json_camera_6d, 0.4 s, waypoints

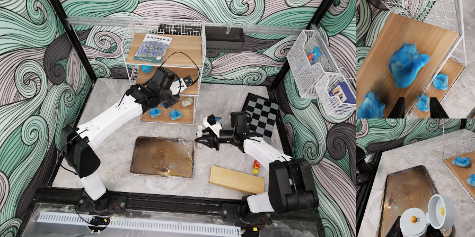R 89 82 830, -94 6 35, 22 -67 71, 28. L -19 -115 820, 33 -22 92, 49 87 4, 30. Camera 894, 1 -56 -83
{"right": {"position": [0.089, 0.082, 0.830], "rotation": [-0.271, -0.742, -0.613, 0.224, -0.668, 0.710], "gripper": 0.028}, "left": {"position": [-0.019, -0.115, 0.820], "rotation": [0.810, -0.436, -0.392, 0.488, 0.872, 0.038], "gripper": 0.030}}

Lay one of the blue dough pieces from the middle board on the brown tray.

{"right": {"position": [0.088, 0.080, 0.829], "rotation": [-0.270, -0.737, -0.620, 0.222, -0.674, 0.705], "gripper": 0.000}, "left": {"position": [-0.015, -0.114, 0.819], "rotation": [0.812, -0.437, -0.387, 0.491, 0.870, 0.046], "gripper": 0.031}}
